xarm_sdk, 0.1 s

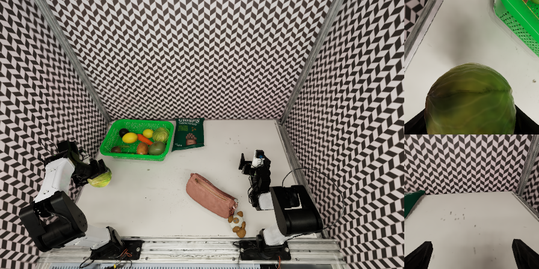R 379 -298 125, 99 -5 -16, -5 -100 -2, 93. L 277 435 128, 27 1 -96, 52 -84 14, 87. Camera -110 -61 890, 64 1 -77, 0 -100 -1
right.set_servo_cartesian([378.9, -298.5, 125.3, -173.6, -80.7, -9.3])
right.set_gripper_position(850)
left.set_servo_cartesian([276.7, 435.4, 127.8, 171.8, -13.6, 33.5])
left.set_gripper_position(793)

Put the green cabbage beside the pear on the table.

right.set_servo_cartesian([379.0, -298.4, 125.4, -173.6, -80.7, -9.4])
left.set_servo_cartesian([280.5, 442.6, 109.0, 170.5, -15.6, 33.4])
left.set_gripper_position(744)
